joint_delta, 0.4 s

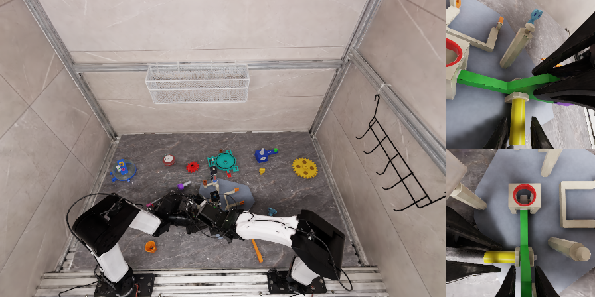R joints 61 92 51 -26 22 40, 216 -32 60, 49 14 -86, 29 -96 1, 21. L joints -33 104 26 36 48 0, 215 14 28, 1 -90 -43, -82 -26 51, 23. Camera -104 -50 896, 64 0 -77, -2 -100 -1

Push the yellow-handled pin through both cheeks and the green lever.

R500500500500500500501 L512468492471505512499
